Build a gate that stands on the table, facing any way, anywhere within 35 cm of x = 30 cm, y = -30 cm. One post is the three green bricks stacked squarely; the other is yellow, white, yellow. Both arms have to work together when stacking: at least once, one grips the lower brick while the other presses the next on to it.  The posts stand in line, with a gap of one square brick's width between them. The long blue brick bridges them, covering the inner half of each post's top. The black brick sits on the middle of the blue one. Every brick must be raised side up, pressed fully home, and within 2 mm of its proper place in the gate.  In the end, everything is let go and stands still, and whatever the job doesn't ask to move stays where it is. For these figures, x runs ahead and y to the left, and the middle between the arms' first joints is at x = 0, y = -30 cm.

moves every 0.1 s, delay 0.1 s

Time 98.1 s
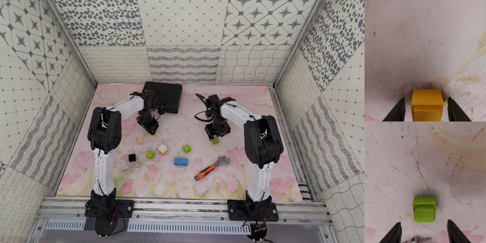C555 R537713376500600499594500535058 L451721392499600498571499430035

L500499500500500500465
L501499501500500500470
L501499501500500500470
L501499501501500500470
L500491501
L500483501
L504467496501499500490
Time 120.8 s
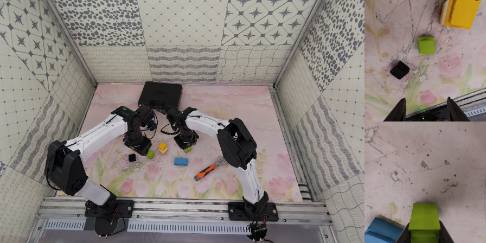C555 R500716365500600499585500553031 L449695349498600497584500445051

R502521499497500497490
R501521499497500497490
R502521499497500497490
R502521499497500497490
R502511499498500498490
R501500499500500500490
R501500499500500499522
R501501499500500499522
R501501499500500499520
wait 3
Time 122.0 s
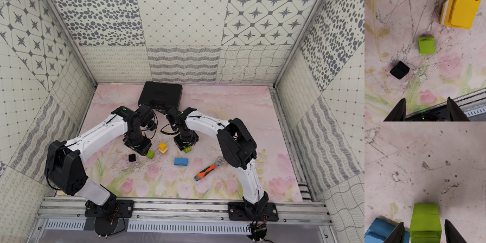C555 R500716365500600499585500553051 L449695349498600497584500445051

hold
R501493501
R501485501
R503470501500502500500
R503456504500503500500
R503457504500503501500
R515459508500505500500
R528464509499507499500
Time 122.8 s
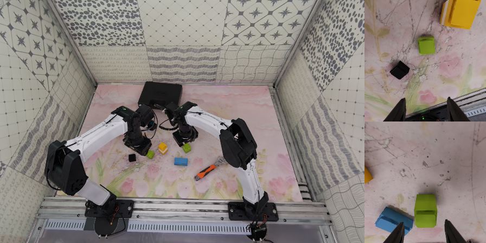C555 R499706366500600500586500552051 L449695349498600497584500445052

R537465514499509499500
R530471513500507500500
R531475515500506500500 L505500501500501500506
R533480516500505500500 L510499503500502500506
R538482519500506500500 L514498504
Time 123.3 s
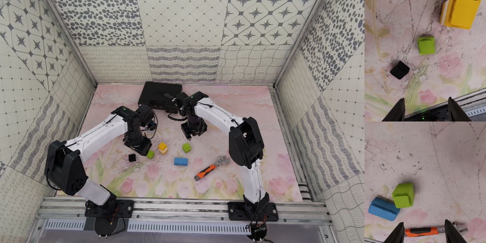C555 R511699370502600497591500542051 L449695349498600497584500445057

R532484517501504501500 L512499503
R532485517501504501500 L517500504499503501500
R532486518501503501500 L523500505499505501500
R538488521501504501500 L530500508499507501500
R531488518501504501500 L523501505499505501500
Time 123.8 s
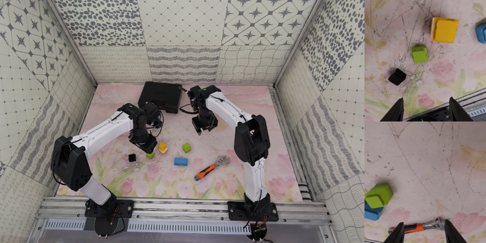C555 R524698377502600496594499533051 L457694352499600498580500440057

R530491517501503501500 L526502506499505501500
R528493516501503501500 L531502507499506501500
R532496518501503501500 L541502511499508500500
R526496515 L530504507499506501500
R522497514501502501500 L529505506499506501500
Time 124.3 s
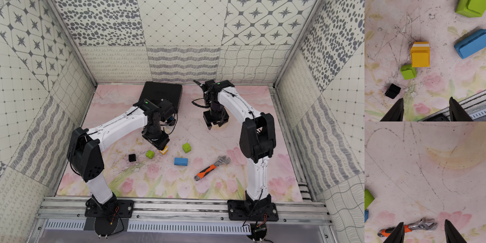C555 R537697383501600496597500524051 L471694356499600499574500432057

R517499513500501501500 L531506507499507501500
R518501514500501501500 L541506511499509501500
R515502512 L530508507499507501500
R515505510499501500500 L528511505498508502500
R512506509 L529512505498509502500
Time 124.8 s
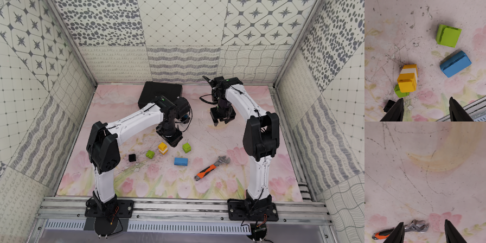C555 R543696386501600498598500521051 L482695360499600500568500427057

R513506510499500500500 L538512509499510501500
R514506511 L537518507499511501500
R512505511499501500500 L529519503498510502500
R510504510 L522518502498508502500
R507503508 L515514501498506502500
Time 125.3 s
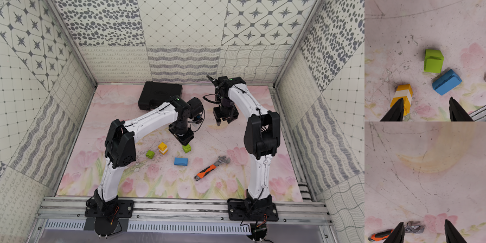C555 R546698388501600497598500520051 L496699364500600500560500420057

R507503506 L511514499499505501500
R508503506 L508515498498505502500
R508504506499500500500 L509516498499505501500
R508504506 L510518499499505501500
R506504506 L509516499499504501500
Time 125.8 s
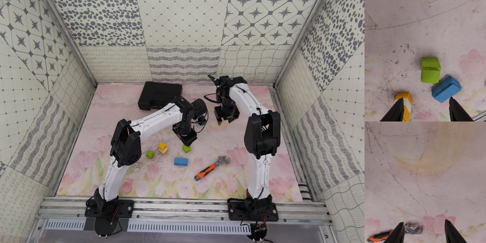C555 R547698388501600497598500519051 L498702365499600499557500418057

R505503506 L507515499499503501500
R505503506 L507516499499503500500
R505503505 L507517499500503500500
R505503505 L506517498500503500500
R504503504 L504516497499503501500
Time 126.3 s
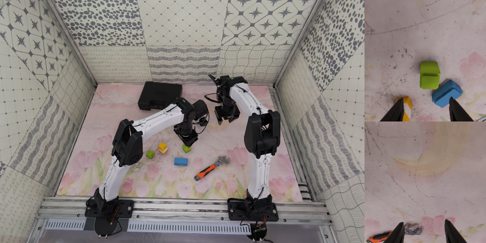C555 R548698389501600497598500519051 L499704365500600500556500417057

R502501502 L503514496498503501500
L503512496
L503512496
L503512496
L502511495
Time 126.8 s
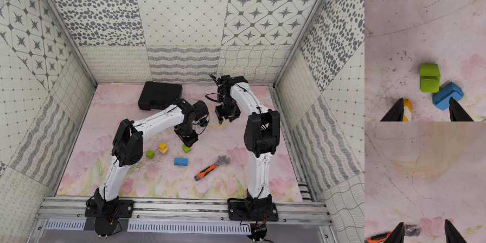C555 R549699390501600496598500520051 L500705365500600500555500416057

L501509496
L500505497
hold
hold
hold
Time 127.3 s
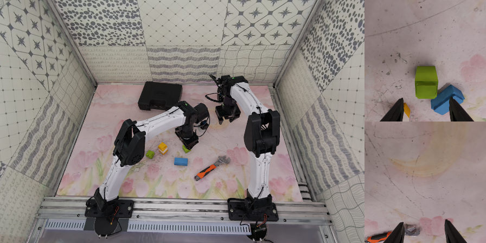C555 R549699390501600496598500520051 L500708364499600498553499415057

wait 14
L501505501
L501510501501501500500
L501512501
L502512502
L503509503
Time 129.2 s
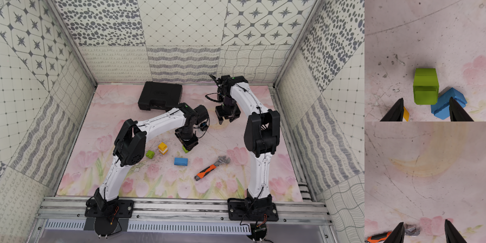C555 R549699390501600496598500520051 L500711364498600498553499415057

L503509503
L502510502
L501511502
L501509502
L501508502
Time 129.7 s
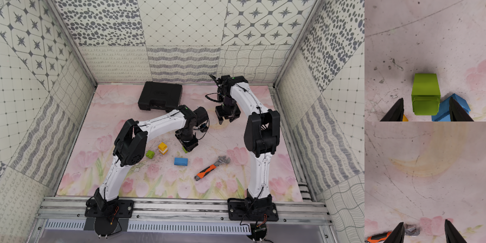C555 R549699390501600496598500520051 L500714364499600498553499415057

L501508502
L500507501
L500506501
L500504501
L500504501
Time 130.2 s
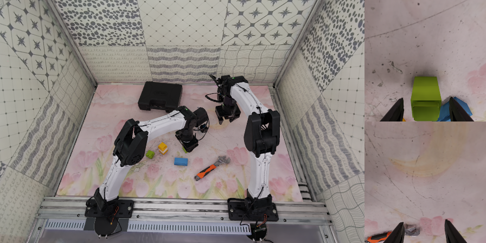C555 R549699390501600496598500520051 L500715364500600499553499415057

L500504501
L500504501
L499504501
L500504501
L500504500
L500503500
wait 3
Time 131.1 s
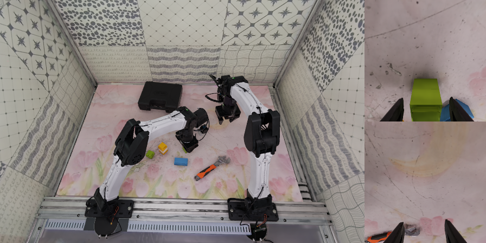C555 R549699390501600496598500520051 L500716364499600498553499415057

L500499501500500500460
L500499500500500500460
L501499500500500500461
L501499501500500500470
L501499501500500500470
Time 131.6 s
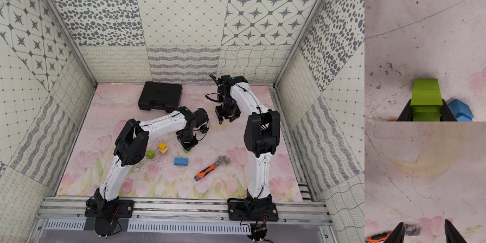C555 R549699390501600496598500520051 L500716364499600498553499415031

L501499501500500500470
L501492501
L500485500500498500490
L496471499500494500490
L490460497500490500490
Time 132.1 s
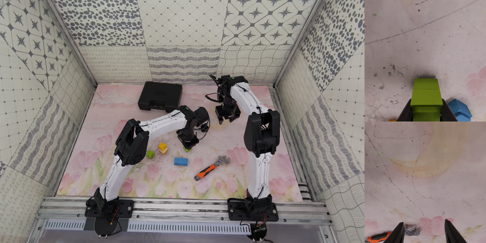C555 R549699390501600496598500520051 L501714365500600499553499415031

L476450493499484501490
L463441491500480500490
L454442489500479500490
L449449490501479499490
L448463488500481500490
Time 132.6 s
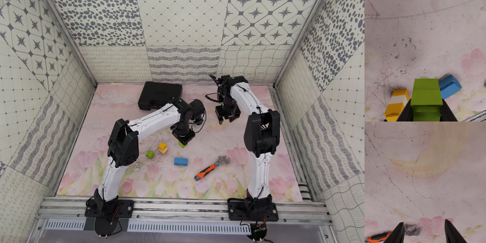C555 R549699390501600496598500520051 L490696364500600500569499428031

L448479486499482501490
L450487487499483501490
L451489488500483500490
L454493491502483499490
L456498493503483498490
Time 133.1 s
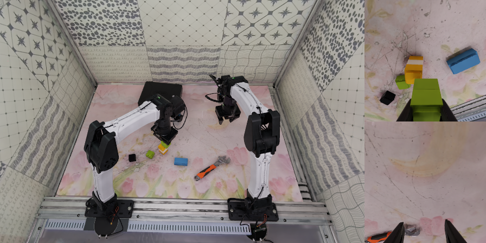C555 R549699390501600496598500520051 L471695359497600496582500443031

L463500494503486498490
L470507496504487498490
L477511498504488497490
L484508499504491498490
L489508501504491498490
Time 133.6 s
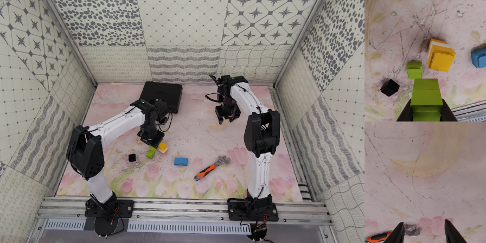C555 R549699390501600496598500520051 L460700357497600495589500454031

L494507502505492497490
L495505501504493498490
L493504500504494498490
L493502501504496498490
L492502499503496498490
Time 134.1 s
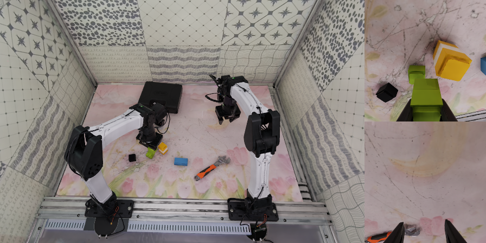C555 R549699390501600496598500520051 L459704357498600496591500458031

L492500499503497498490
L493499499503497498490
L494498498503498498490
L494498498503498498490
L494498498503498498490
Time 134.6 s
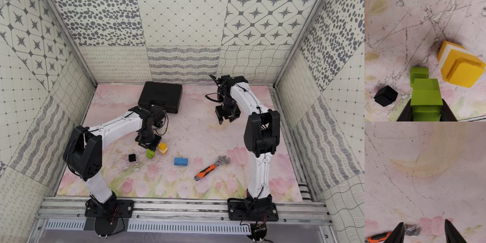C555 R549699390501600496598500520051 L458707357498600496591500459031

L493498498503498498490
L493498498503498499490
L495496498503499499490
L496495498
L496494498
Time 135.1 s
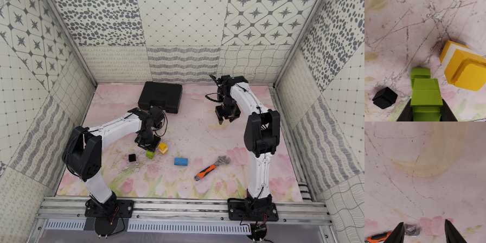C555 R549699390501600496598500520051 L457708357499600497592500460031

L495494498
L495494498
L495494498
L496494499
L497497500
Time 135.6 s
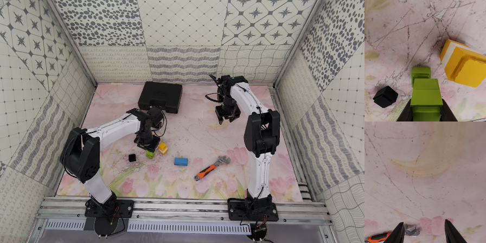C555 R549699390501600496598500520051 L456707357500600499592500460031

L498500500
L499501499
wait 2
L499501500499501500490
L498502500499502500490
L497503500499503500490
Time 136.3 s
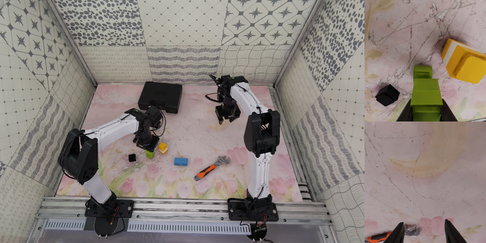C555 R549699390501600496598500520051 L456707357500600499592500460031

L498504499499504500490
L499505499499504500490
L499505500500504499490
L500505501500503499490
L500505501
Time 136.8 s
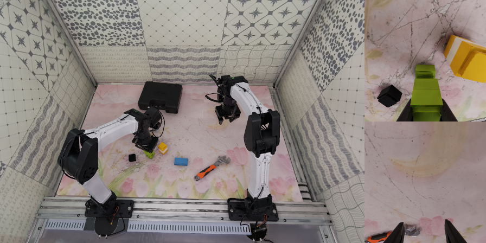C555 R549699390501600496598500520051 L454708356499600498590500457031

L502504502
L502504501
L502503501
L501502500
L501502500
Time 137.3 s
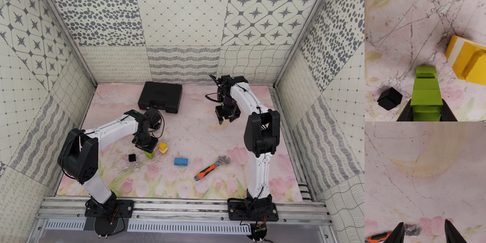C555 R549699390501600496598500520051 L454709356499600499590500456031

L501502500
L501502500
hold
hold
hold
hold
L501501499
L502501499
L502501499
L503501499
L502501499
L502501499
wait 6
L501501500
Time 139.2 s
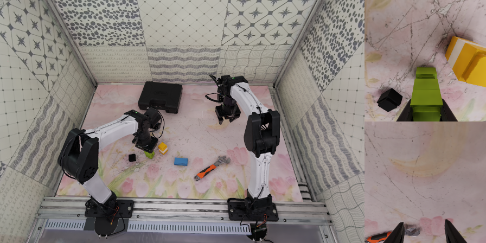C555 R549699390501600496598500520051 L454709357499600499590500456031

hold
L501501501
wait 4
L500500500500502500490
L500501500
hold
L500502500
L500503500
L500503499
L499503499
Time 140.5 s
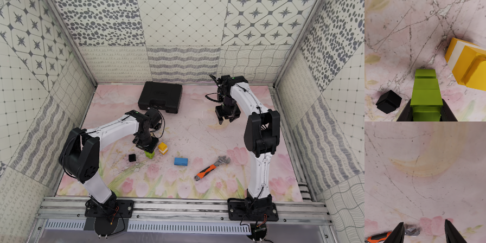C555 R549699390501600496598500520051 L455710357499600499590500456031

L499504498
L499506498
L499508498
L498511498
L498514498498501501490
L499514498
L499517498498501502490
L498520498497501502490
L498521498497501502490
L499521498497501502490
L499521498497501502490
L499521498497501502490
L499521498497501502490
L498521498497501502490
L498521498497501502490
L498521498497501502490
L499521498497501502490
L498514498498501501490
L498507498500501500490
L498500498
L498494499
L496490502
L495485506
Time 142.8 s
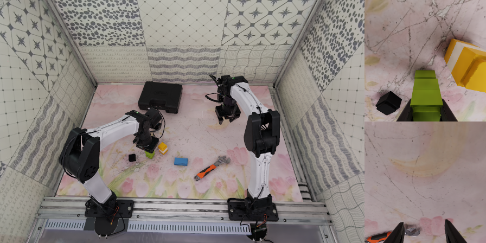C555 R549699390501600496598500520052 L455710357499600499589500455031

L496486506
L498489504
L498496499
L498499497
L499500497
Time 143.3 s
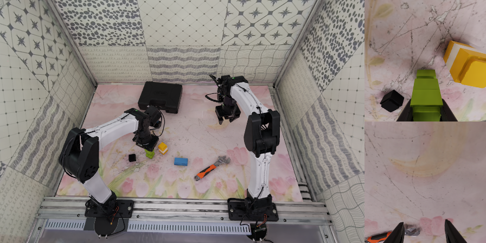C555 R549699390501600496598500520052 L455708358500600499589500454031

L498501496
L498502496
L498503495
L499501497
L499500498
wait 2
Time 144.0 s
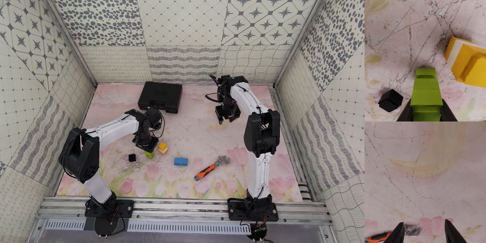C555 R549699390501600496598500520052 L455709357499600498589500454031

L499499499
L499499499
L499498499
L499498499
L500497500
L500497500
L500497501
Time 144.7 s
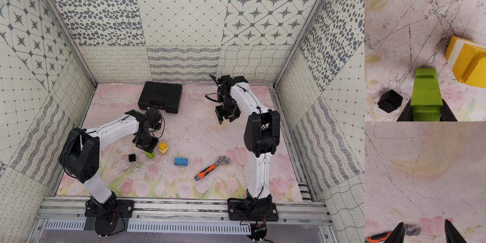C555 R549699390501600496598500520052 L454710357499600498589500454031

L500497501
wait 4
L500501500
hold
L500502499
L500503499500499501490
L500503499
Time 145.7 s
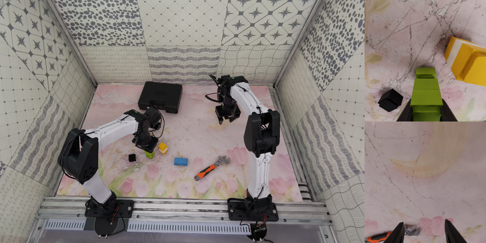C555 R549699390501600496598500520052 L454709357499600499589500454031

L500502499
hold
hold
hold
hold
